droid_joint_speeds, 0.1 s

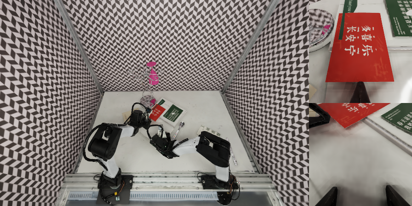R joints 64 112 55 6 45 37, 289 27 31, 82 9 -57, 16 -98 7, 65. L joints -20 101 44 19 13 11, 401 115 50, 63 -48 -61, -61 -79 -1, 0. Camera -108 61 881, 63 1 -78, 0 -100 -1

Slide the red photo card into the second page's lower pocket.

[0.00, 0.00, 0.00, 0.00, 0.00, 0.00, 0.30, 0.00, 0.00, 0.00, -0.01, 0.00, 0.00, 1.00]
